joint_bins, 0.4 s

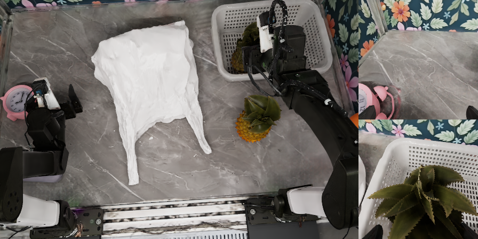R joints 6 84 57 -10 0 -5, 430 -260 185, 78 9 -62, 17 -98 7, 81. L joints 1 93 15 62 -9 -1, 373 336 99, 94 17 -29, 17 -98 -5, 95. Camera -1 -17 894, 31 -1 -95, -6 -100 -1

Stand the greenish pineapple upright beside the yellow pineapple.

129 143 133 139 130 129 214 128 128 128 128 128 128 255
